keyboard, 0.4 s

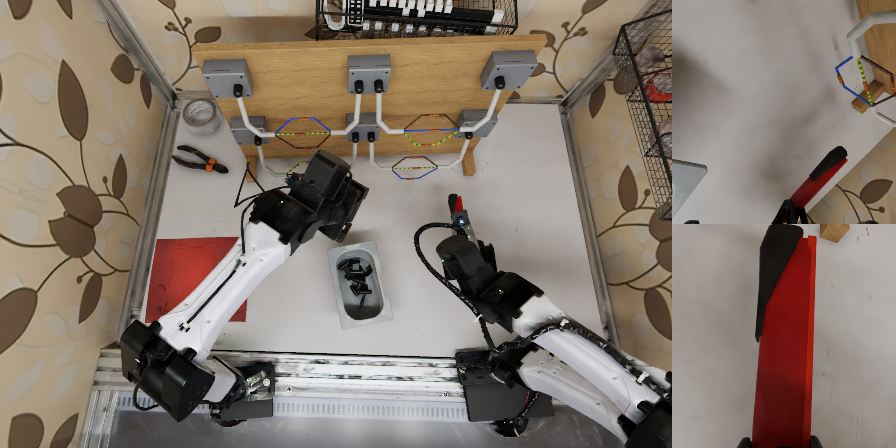R 278 787 214, 18 72 67, 94 -32 9, 23. L 31 681 263, 48 81 33, 43 -55 71, 70. Camera 886, -1 95 32, 100 1 0

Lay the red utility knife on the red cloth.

R> a81 r21 w10 i4 q31 l9 x23 L> x1
